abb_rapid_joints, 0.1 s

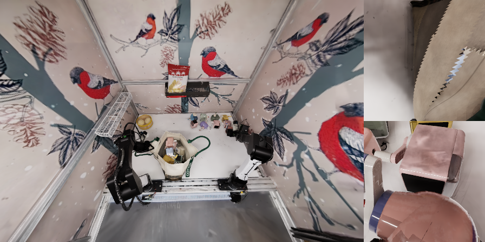R joints -21 106 52 13 -18 -14, 445 -426 55, 76 3 -64, 1 -100 -3, 74. L joints 21 70 58 -73 37 18, 221 281 174, 26 -53 -81, -5 -84 54, 10. Camera -120 59 884, 65 -1 -76, -2 -100 0
T_ROB_R: MoveAbsJ [-21.4,106.4,51.5,13.4,-17.8,-13.6], vmax, fine, tool0;
T_ROB_R: g_MoveTo 74.3;
T_ROB_L: MoveAbsJ [20.6,70.3,57.9,-73.0,36.7,18.1], vmax, fine, tool0;
T_ROB_L: g_MoveTo 10.5;

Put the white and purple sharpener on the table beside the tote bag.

T_ROB_R: MoveAbsJ [-22.2,107.2,50.2,17.8,-17.6,-14.2], vmax, fine, tool0;
T_ROB_R: g_MoveTo 34.1;
T_ROB_L: g_MoveTo 5.0;
